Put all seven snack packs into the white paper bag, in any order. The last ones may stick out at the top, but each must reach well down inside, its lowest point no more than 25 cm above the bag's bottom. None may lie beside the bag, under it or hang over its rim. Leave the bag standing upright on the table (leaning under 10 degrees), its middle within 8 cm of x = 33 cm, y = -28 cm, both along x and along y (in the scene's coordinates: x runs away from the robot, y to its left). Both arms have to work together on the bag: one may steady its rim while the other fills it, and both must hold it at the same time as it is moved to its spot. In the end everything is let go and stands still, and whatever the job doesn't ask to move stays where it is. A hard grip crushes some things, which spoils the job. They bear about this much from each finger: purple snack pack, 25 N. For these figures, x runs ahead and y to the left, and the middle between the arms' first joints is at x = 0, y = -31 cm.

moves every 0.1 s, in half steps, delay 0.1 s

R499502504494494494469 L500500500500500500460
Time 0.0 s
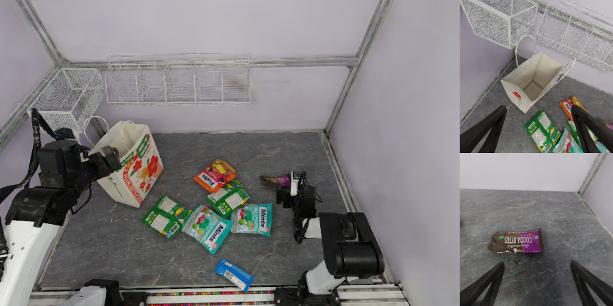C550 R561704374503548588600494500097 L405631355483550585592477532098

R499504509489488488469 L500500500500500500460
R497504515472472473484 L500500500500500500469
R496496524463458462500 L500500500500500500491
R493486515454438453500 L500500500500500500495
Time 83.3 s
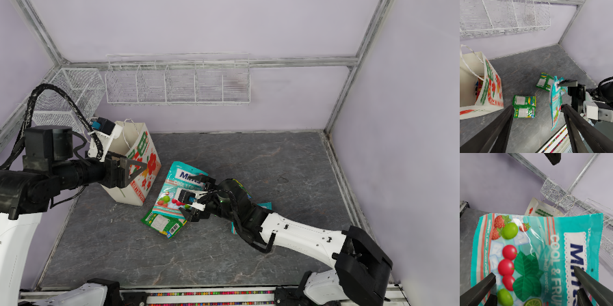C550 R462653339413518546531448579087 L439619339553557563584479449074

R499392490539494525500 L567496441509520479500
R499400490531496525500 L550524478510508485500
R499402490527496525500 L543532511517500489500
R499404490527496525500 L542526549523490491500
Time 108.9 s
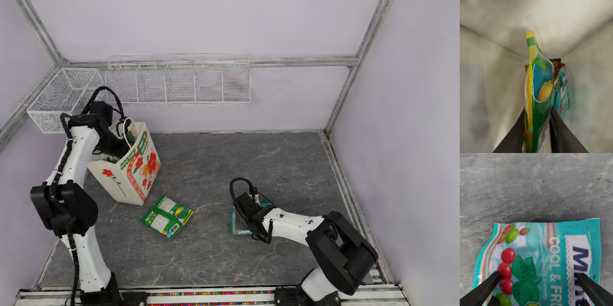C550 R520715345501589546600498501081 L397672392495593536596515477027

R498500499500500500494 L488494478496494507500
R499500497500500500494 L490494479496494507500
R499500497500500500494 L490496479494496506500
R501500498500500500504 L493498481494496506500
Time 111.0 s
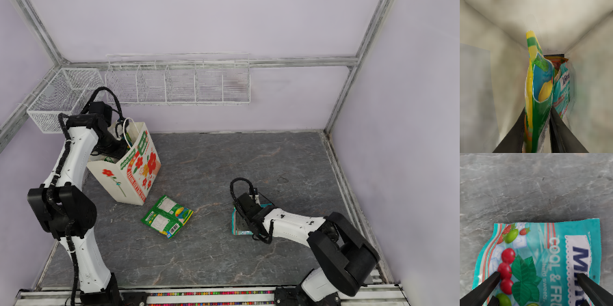C550 R521715343501590544600498501081 L395671389490594534596518479031

R486392503509490504500 L499486502502500501514
R463380517517480511500 L499470497
R423388531528458516500 L503424492504500493500
R393400540535440520500 L506396483507502485500
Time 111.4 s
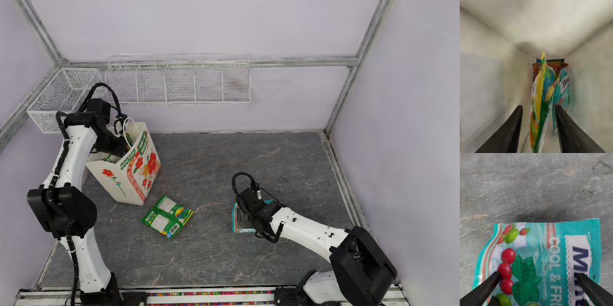C550 R519702342496589546600501506081 L395665392490591539596519480048

R364398548550426523500 L513376458517502473500
R341382557561418530500 L516370439526502464500
R330356556578414534500 L509380406537494462526
R330338552586412537500 L506364387556488462526
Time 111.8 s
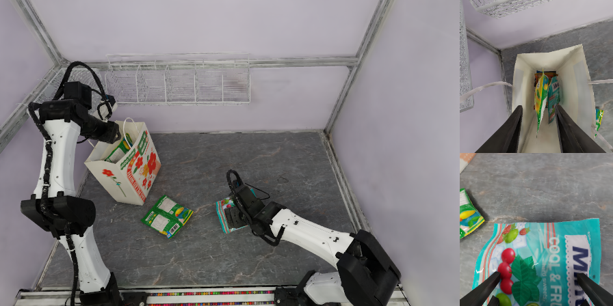C550 R504695344472581552591505541081 L396645390500585553598512482054

R337320537596414536500 L531368379561488468514
R345308526603418536500 L554368399568494473500
R358296506610422536500 L598402426551512473500
R370286492617426536500 L636442441531528470500
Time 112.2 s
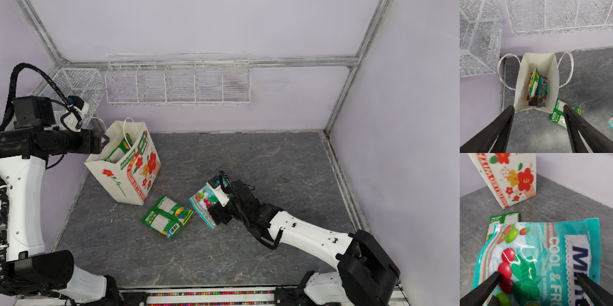C550 R484679347440556557566494575081 L400625368507566575599501490074

R388280475622434539500 L659466439515542469500
R404278461626440541500 L659480424505546470500
R426292456615452539500 L647478402502546471500
R446310455604462539500 L639476385500546471500
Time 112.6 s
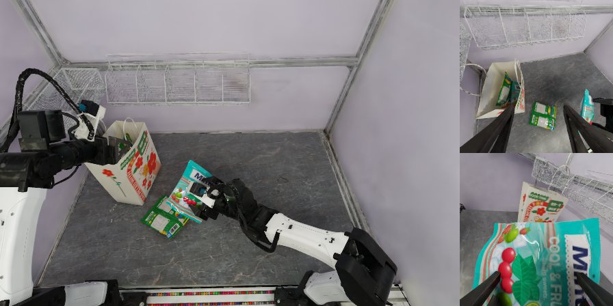C550 R468659343416523549539462584081 L424618357532556577594490468074

R466350471576476533500 L621488373496546473500
R479380484552486529500 L607500372490546475500
R489404495536494526500 L581532393486536481500
R492414497525498524500 L567554415485528486500
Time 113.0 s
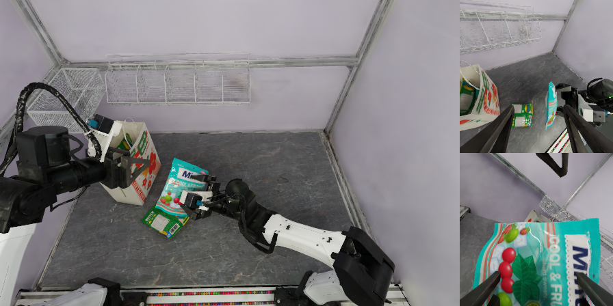C550 R463648338409505541530442576081 L444613337557548566581480445074

R494418501522500521500 L552578453488514492500
R494422501519500522500 L545584486494504494500
R494426501517500521500 L542576520
R497436501516500520500 L543564540505492496500
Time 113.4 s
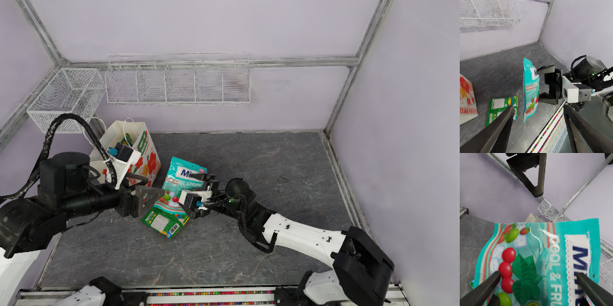C550 R463645338408501540531439573081 L453626326566552554573473437074

R500456500510500514500 L544542550509492494500
R500476500506500509500 L543528552510492495500
R500490500 L533514545510492495500
L523508534508494495500
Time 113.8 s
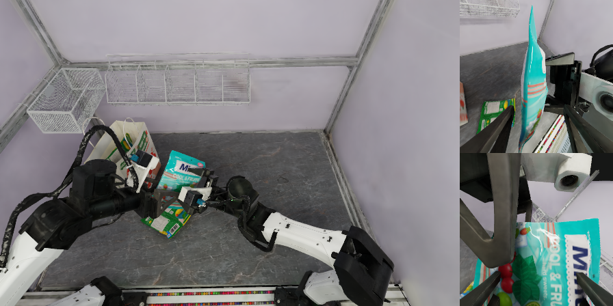C550 R462638338409492540535437569081 L459635330566552554573472438074

R500504500 L511504524507494497500
R500506500 L505504515504496498500
R500506500 L502508511
R500506500 L503510509
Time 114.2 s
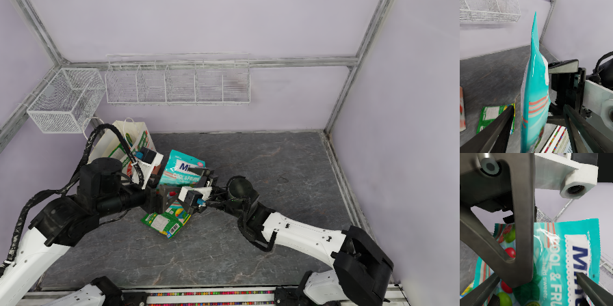C550 R462637338409491540536437569081 L461634333566549557574473438074

R500504500 L503512507502498501494
R500504500 L503512507502498501494
R500504500 L501510506500498500488
R500504500 L502504504500498500488
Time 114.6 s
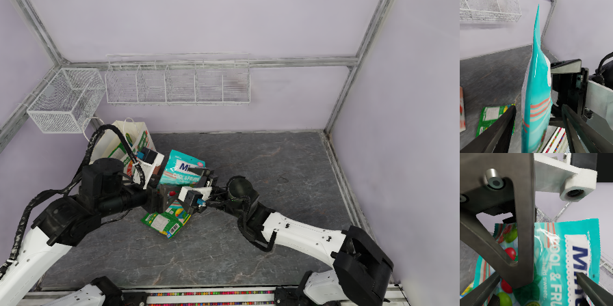C550 R462637338409491540536437569081 L462636334566549557574473438067

R500504500 L502500501501498498488
R500504500 L502500501500498500488
R500504500 L500500500500500500488
R502504501 L498498499500500500488
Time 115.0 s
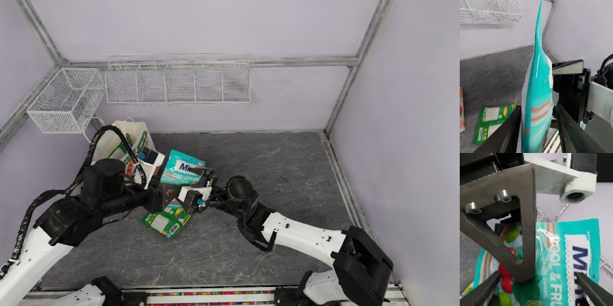C550 R462637338409491540536437569081 L462636334565549558574473439048

R502504501 L498500499500500500488
R500504500 L498500499500500500488
R500504500 L502498497500502500488
R502506501 L502498497500502500488
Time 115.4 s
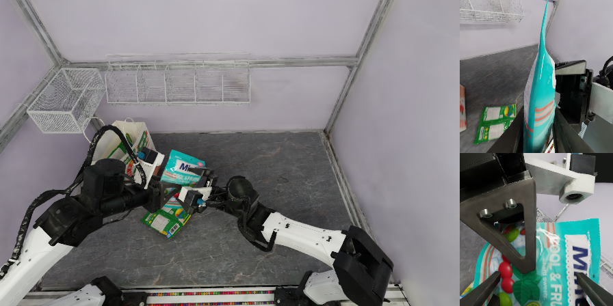C550 R462637338409491539536437569081 L462636335564549559575474440034

R500506500 L503498495500504500488
R502506501 L503498495500504500488
R502506501 L502498497500504500488
R500506500 L502498497500504500504
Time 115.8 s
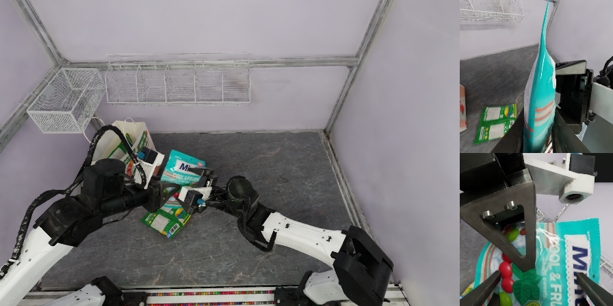C550 R462637338409491539536437569081 L462636335564549559575474440030

R500506500 L502498497
R502506501 L502498497
R500504500 L502498497
R500504500 L502498497
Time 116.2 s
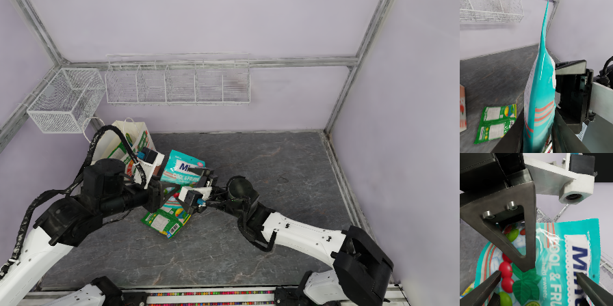C550 R462637338409491539536437569081 L461636335564549559575474440030

R502504501 L502498497
R500504500 L502498497
R500504500 L502498497
R500504500 L502498497
R500504500 L502498497
R500504500 L502498497
R500504500 L502498497
R500504500 L502498497
R500504500
R500504500
R499504502499500497517
